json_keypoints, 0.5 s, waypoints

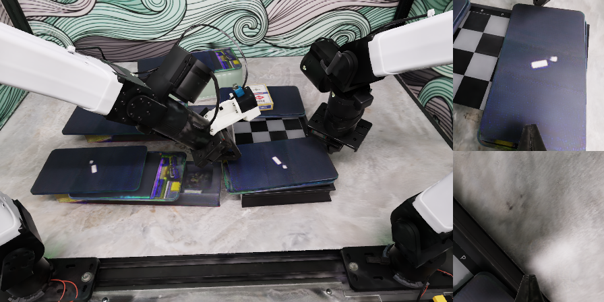R 239 -238 54, 25 -13 -96, -63 -77 -7, 0. L 201 -32 87, 17 -66 -73, -97 -26 1, 0. Camera -218 -13 508, 71 -1 -70, -3 -100 -2
{"right": {"points": [208.8, -222.9, 169.4, 245.6, -230.3, 55.0, 233.0, -245.7, 53.6]}, "left": {"points": [180.2, 47.4, 174.4, 191.1, -34.4, 86.7, 210.4, -29.3, 86.6]}}

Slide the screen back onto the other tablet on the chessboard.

{"right": {"points": [207.6, -223.2, 167.5, 243.5, -230.9, 52.8, 230.8, -246.4, 51.7]}, "left": {"points": [180.2, 47.2, 174.6, 191.1, -34.5, 86.8, 210.4, -29.3, 86.6]}}
